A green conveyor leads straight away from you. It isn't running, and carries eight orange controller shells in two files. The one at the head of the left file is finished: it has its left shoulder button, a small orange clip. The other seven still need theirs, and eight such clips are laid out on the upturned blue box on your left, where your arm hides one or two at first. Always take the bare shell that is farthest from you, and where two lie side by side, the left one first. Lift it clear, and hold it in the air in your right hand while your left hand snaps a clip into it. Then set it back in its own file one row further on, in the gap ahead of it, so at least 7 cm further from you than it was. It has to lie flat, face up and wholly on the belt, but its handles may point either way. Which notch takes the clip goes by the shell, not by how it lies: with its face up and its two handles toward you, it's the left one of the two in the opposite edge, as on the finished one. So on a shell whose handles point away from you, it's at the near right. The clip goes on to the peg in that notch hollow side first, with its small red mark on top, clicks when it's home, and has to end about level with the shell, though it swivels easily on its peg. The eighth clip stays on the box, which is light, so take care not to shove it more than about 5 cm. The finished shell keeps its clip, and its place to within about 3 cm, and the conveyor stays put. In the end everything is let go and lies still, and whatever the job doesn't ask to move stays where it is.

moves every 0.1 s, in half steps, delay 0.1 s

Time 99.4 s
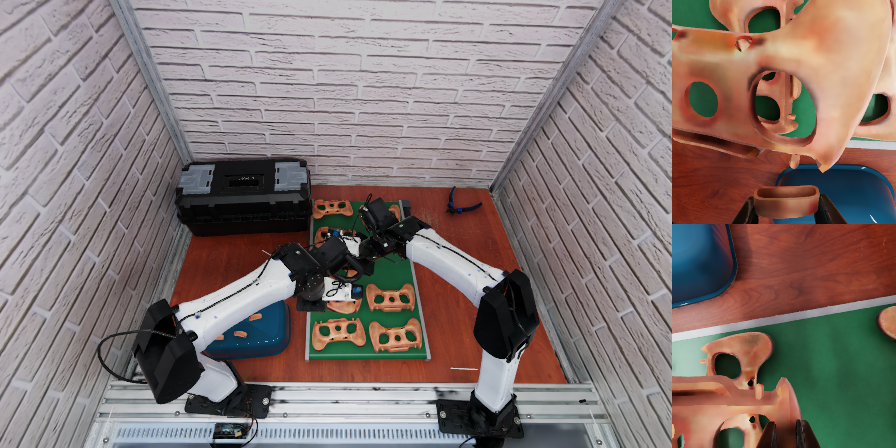C552 R513688362442581508515501599012 L496687337508597523496523403029

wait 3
L501500498498498499490
L503500495497498498490
L512500496495500492490
L518500494495500490490
L524498496495502485490
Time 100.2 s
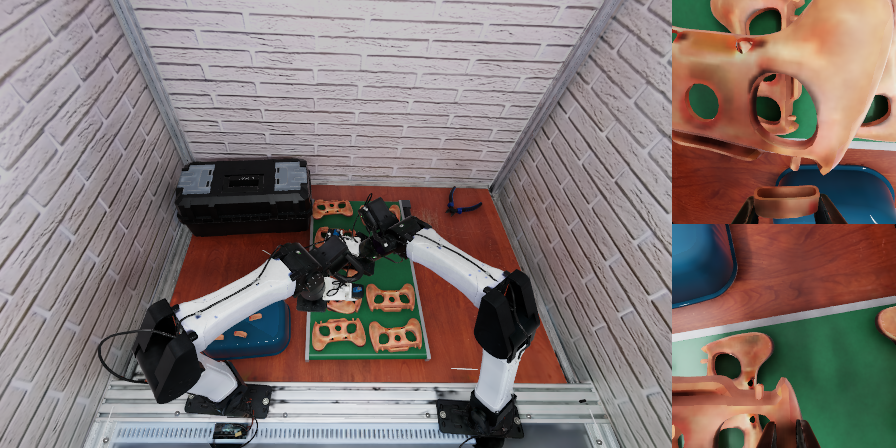C552 R513687362442581508515501599012 L497687337508597522496523403029

L530496497496502484490
L536494498497504482490
L536494498495504481490
R489494503500502504490 L546490502497506477490
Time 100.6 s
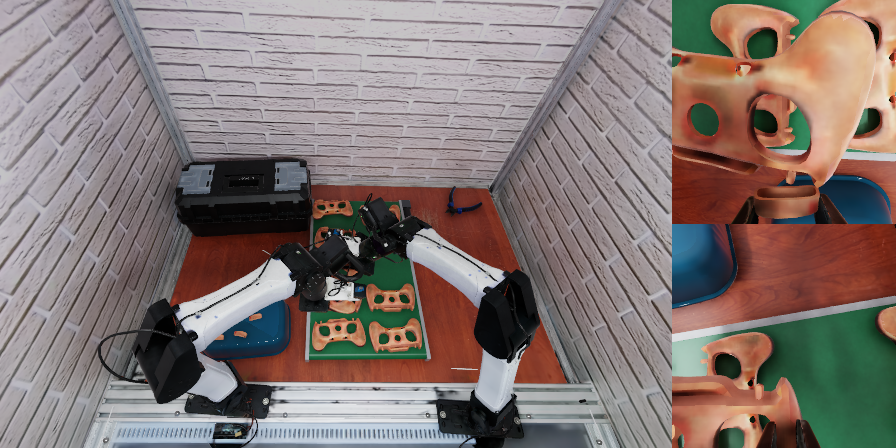C552 R513688362442581508515501599012 L499687337513597521496522402029

R479486504502502508490 L552486503499506474490
R467476508505502515490 L569476507504510467490
R454466510506502520490 L579468508507512462490
R443456510508502526490 L596460512507514453490
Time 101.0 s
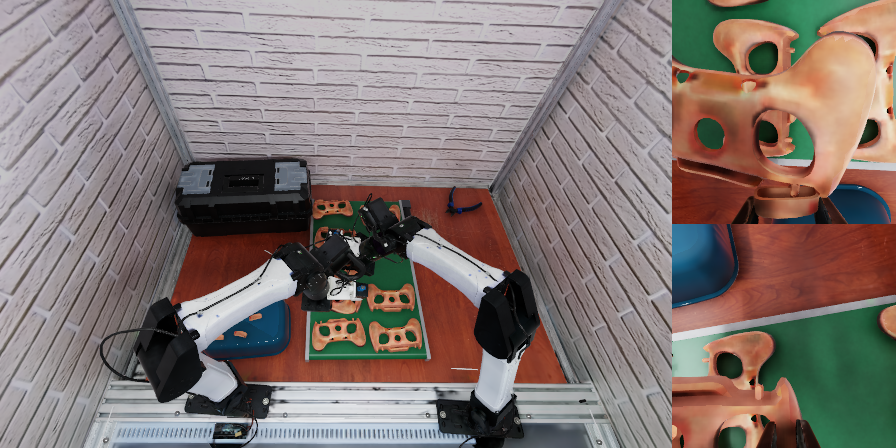C552 R513687362442581508515501599012 L502687337517597520496521402029

R434446509507500530490 L609452513511516448490
R435448507508500529490 L604454514510516450490
R436450505507500527490 L600454512509514451490
R438450507507498527490 L598454513509514451490
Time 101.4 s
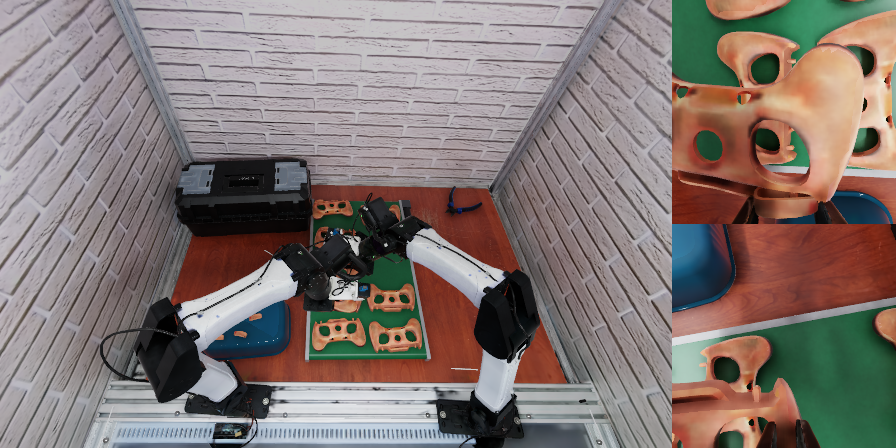C552 R513687362442581509516501599012 L503687337518596521495522403029

R437450504507498527490 L598454513507514453490
R437450504507498527490 L598454513507514453490
R437450504507498527490 L598454513507514453490
R437450504507498527490 L598454513507514453490
R437450504507498527490 L598454513507514453490
R437450504507498527490 L596454512507514453490
R437450504507498527490 L596454512507514453490
R449460504505498522490 L580464511497510463490
R461468502504498516490 L563474508484506472490
R471478501502498513490 L545484506474502482490
R484488500502498508490 L528492503468500487490
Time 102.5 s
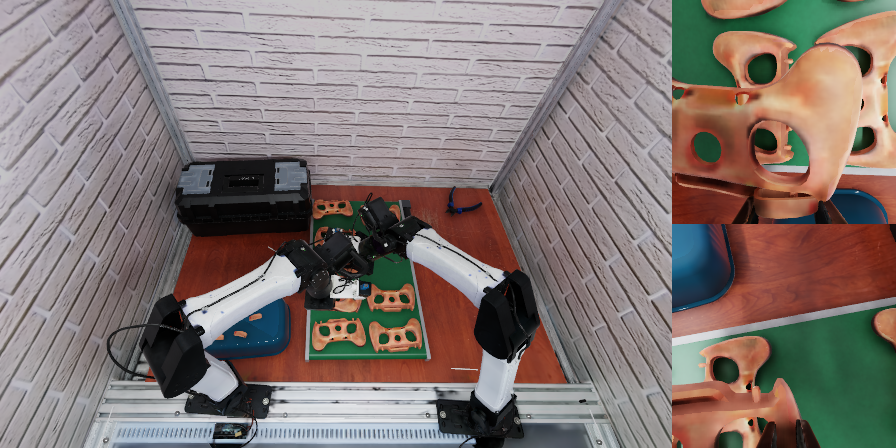C552 R513687362442581509516501599012 L503687337516597516496517401029

R492496498501498503490 L512500500466498494490
R503506495498498499490 L496510495464496502490
R501506494 L498508492472498499490
R500504493 L498506492482500499490
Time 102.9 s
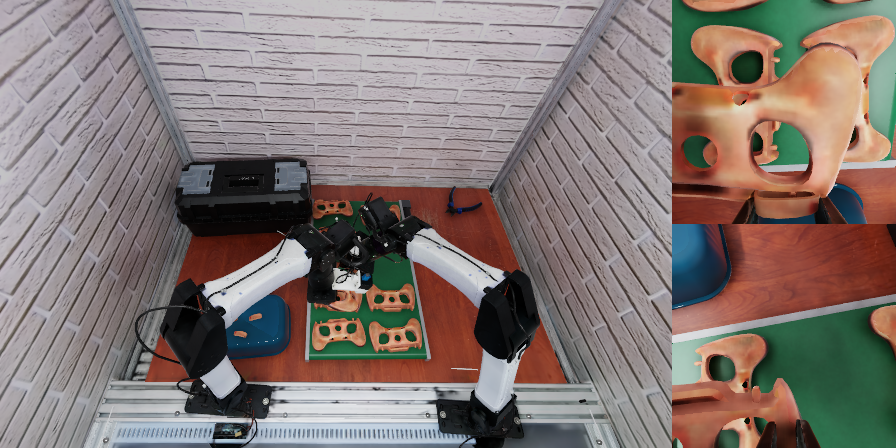C552 R513687363443581510516499599012 L503687337514599499499499400029

R498504492 L496504491489500498514
R498502492 L498502492493502496513
R498502492 L497502493493500496512
R498502492 L497502493494500499500
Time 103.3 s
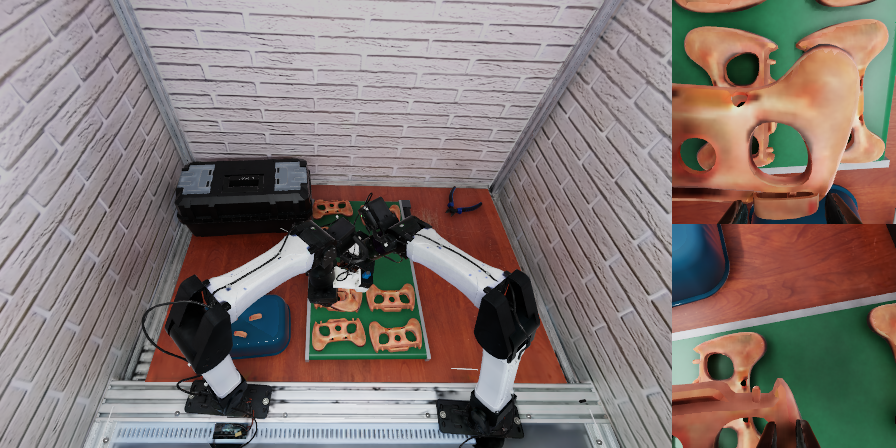C552 R513687363443581510516499599012 L504688337515599497499497400041

R498504492 L496502495
R499504495 L497504493
R500504496 L491500495500500500500
R502504497 L486498496
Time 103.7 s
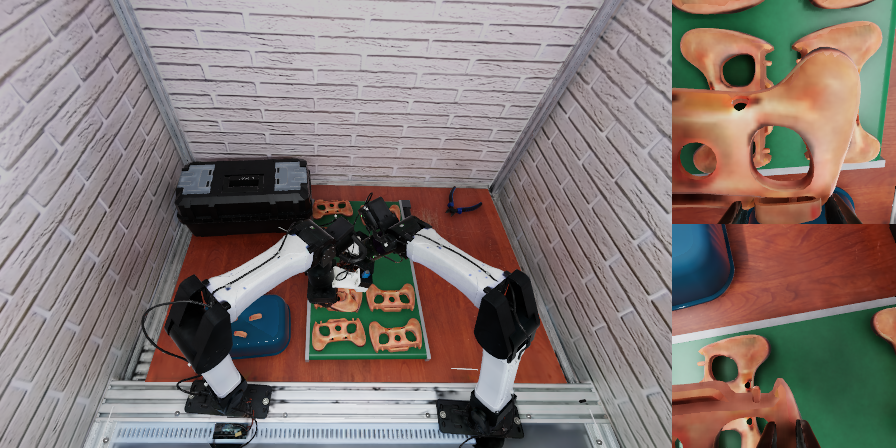C552 R513687362442581509515500599012 L504687337515599496499496400041

R511506505497506498490 L468490495504494500500
R521508512498514496490 L456482492509488501500
R544508536498530496490 L441470490509472501500
R565508556498546496490 L432462492508458502500
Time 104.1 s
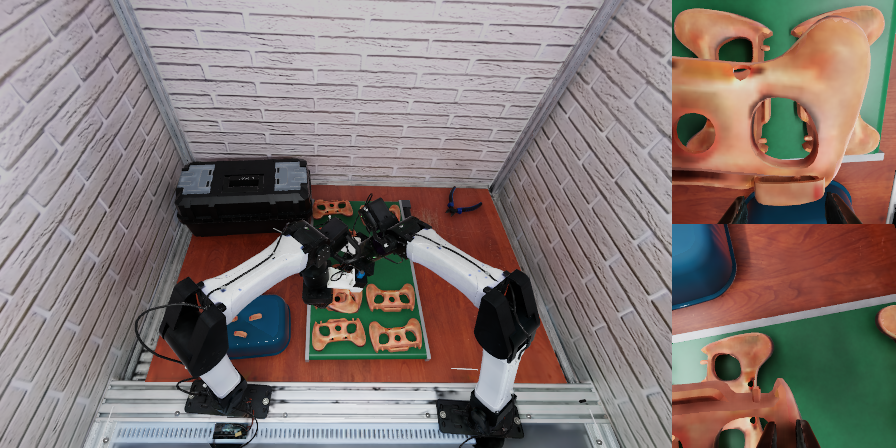C552 R514688362442581508517502599012 L500687336515599496502496400041

R589504585501564494490 L424470494501440505500
R602504602504576493490 L421482492496428507500
R607504609504584493490 L418498488490422508500
R610506611504586493490 L419506486489418507500
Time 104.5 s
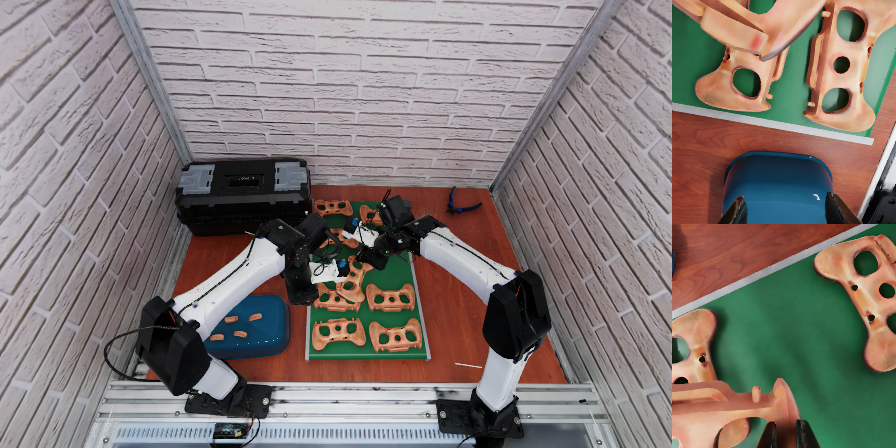C552 R529690373450584523549505587012 L488683335515599500533495406041

R613506611504588493490 L419512486490416505500
R615508612505590491490 L423514488491416506500
R612516608503590490490 L426516488491416506500
R608522610503590490490 L427516489491416506500
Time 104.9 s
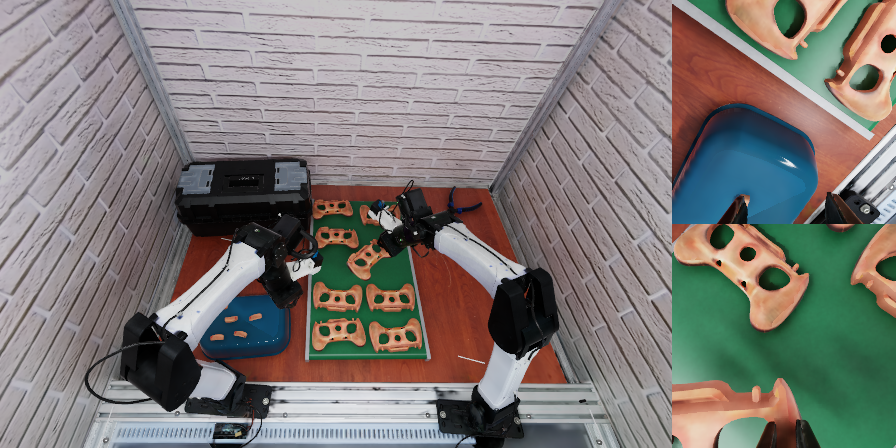C552 R547691386467586540580503560012 L476686333513599498568490427041

R597538606503590490490 L427520489491416506500
R592550596502590489490 L430520488491416506500
R575560576502582489490 L437524488491418506500
R561562565503574490490 L445526490491418506500
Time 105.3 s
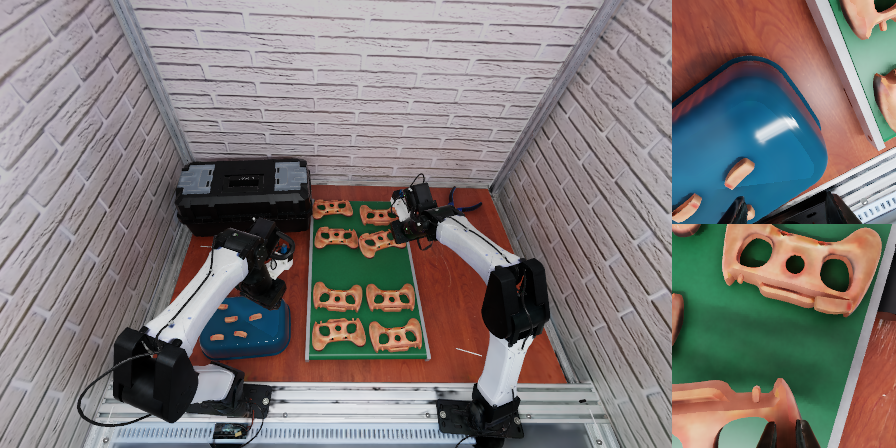C552 R560698398488588546597501524012 L465689331512599496592488462041

R544558550507556492490 L455532494494418506500
R532550543509542494490 L461536499496418507500
R522538537510526495490 L468534502498424508500
R515536530510518495490 L473530507499430506500
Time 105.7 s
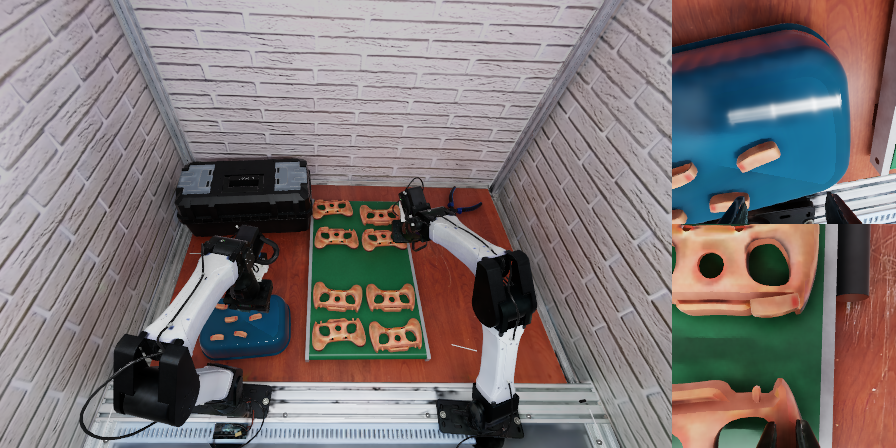C552 R563705401498588547600500504012 L459695329511599493599489501041

R513536524507512492490 L479522508501444505500
R512536519505510491490 L481516507503456507500
R510532518504510493490 L489510507504472505500
R511526516504508493490 L491504506504484505500
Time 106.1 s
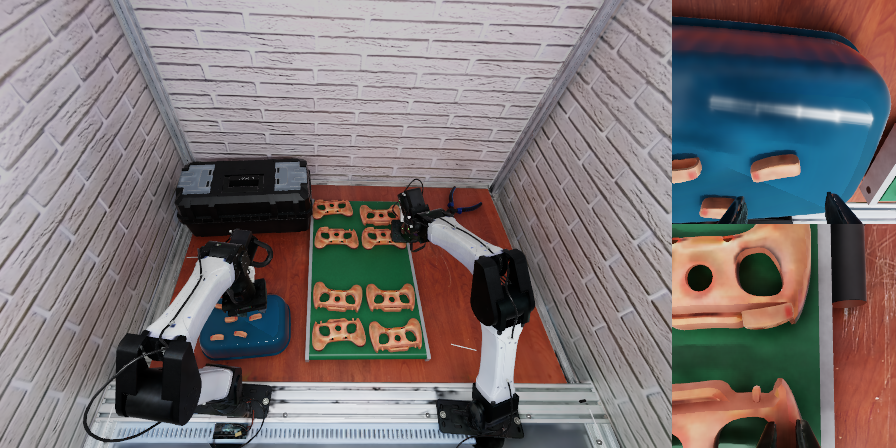C552 R563706402499587549600500502012 L457698329512599494597490522041

R512524514502508492490 L492502505504490505500
R512526514502508492490 L493502503504492505500
R511526513502508492490 L492502502504494505500
R510522511502506492490 L493502500504496505500
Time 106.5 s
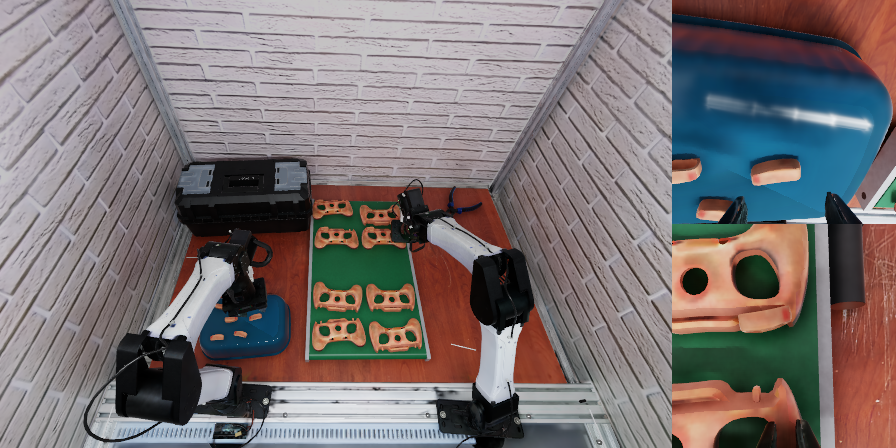C552 R564708403501587549600499500012 L457698330512599495596490526041

R506510509503504495490 L493500500504496505500
R503498507 L495500501
L495500501
hold
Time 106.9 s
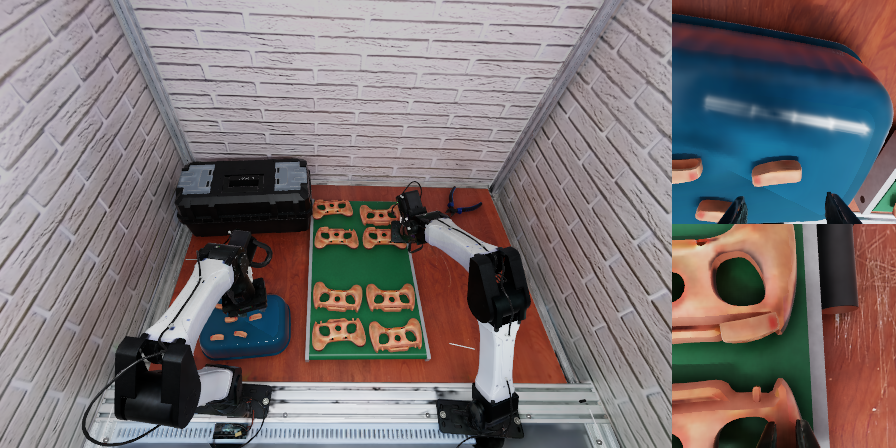C552 R565709404503586550600497498012 L457698330511599496596490527041

hold
R497502498
R497502498
R497502498
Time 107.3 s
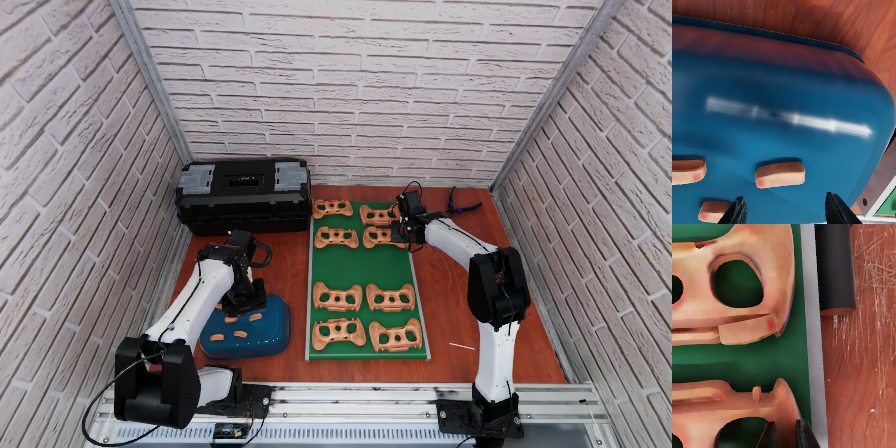C552 R565709404504586550600497498012 L457698330510599496596491527041

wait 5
R499498497498500499514
R501494498498500499512
R501486498498500499512
R501476498
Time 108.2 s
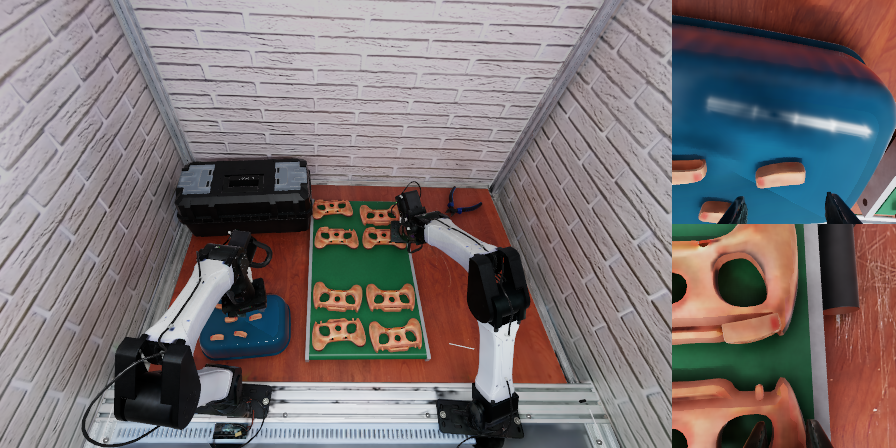C552 R565709404504586550600497498023 L457698330510599496596491527041

R496452495
R491430492
R471416475502500501505
R456410457502502501505
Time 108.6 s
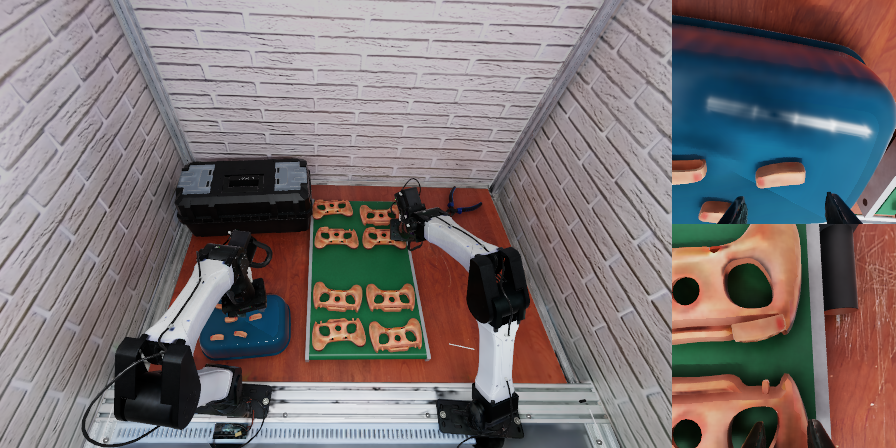C552 R563705404503587549600497499026 L457698330510599496596491527041

R436414433
R421416422506504501500
R415432413506506501500
R417454405504508500500
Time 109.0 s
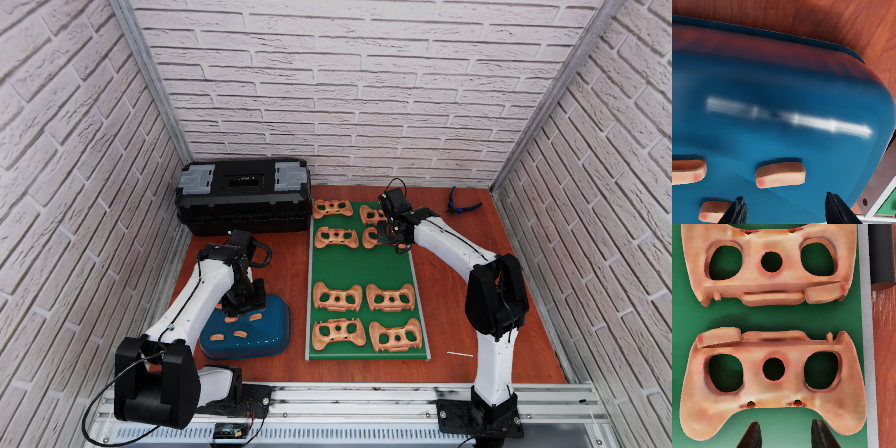C552 R547697393501587550600498502028 L457698330510599496596491527041

R422472401501510498500
R425480403501512498500
R426476406503514499500
R427472409503514499500
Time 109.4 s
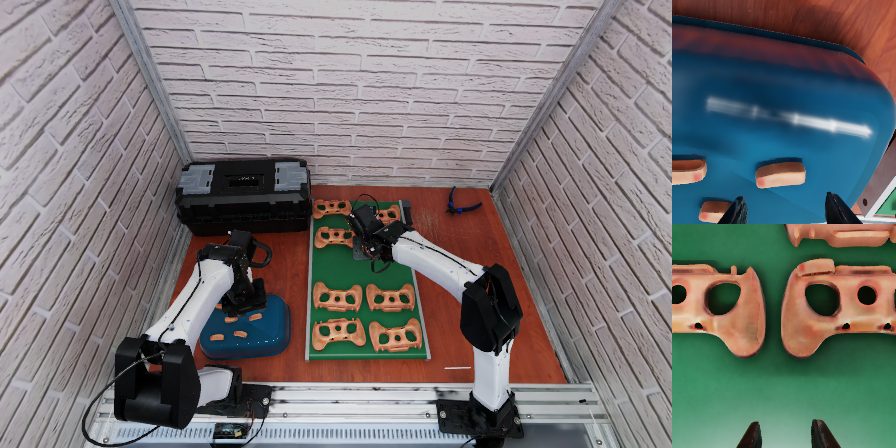C552 R531697379500587549600498503028 L457698330510599496596491527041

R427472409503514499500
R424470414505514499500
R422480420504514498500
R427496420503514495500
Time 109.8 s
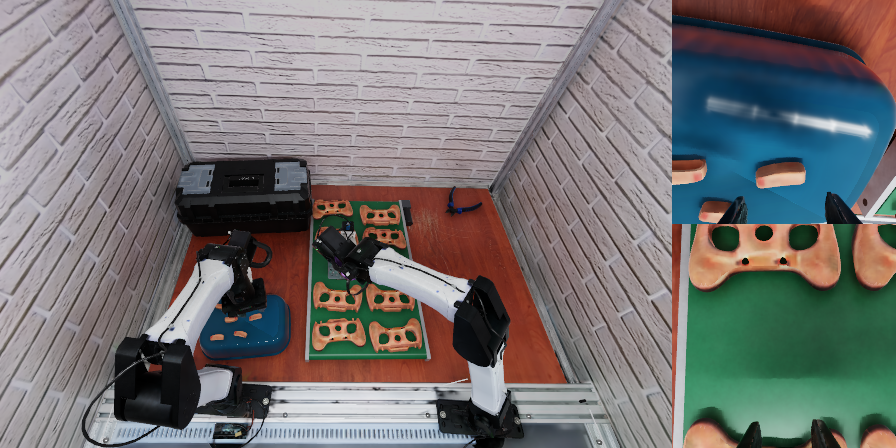C552 R511693362498586551600501502028 L457698330510599496596491527041

R441512427500514493500
R453518434500514493500
R470522454501514494500
R480524467504514493500
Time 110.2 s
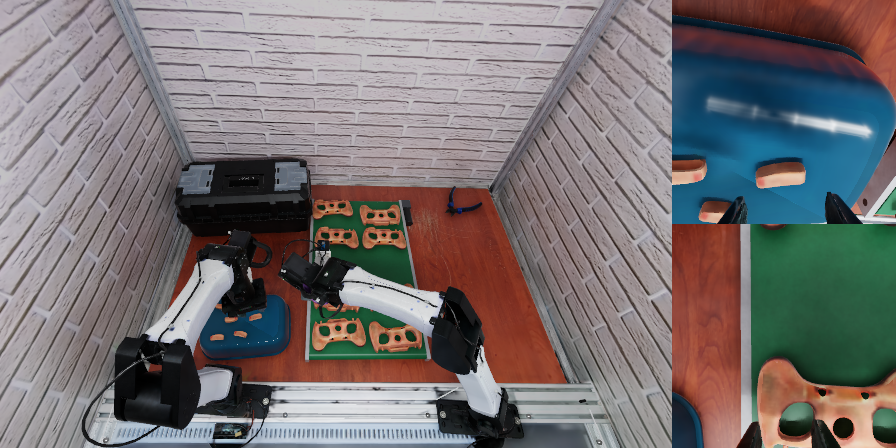C552 R498698349499587550600501500028 L456698330510599496596491527041

R494518482504512493500
R500510493504508493500
R508498502505506496500
R512490507505506496500
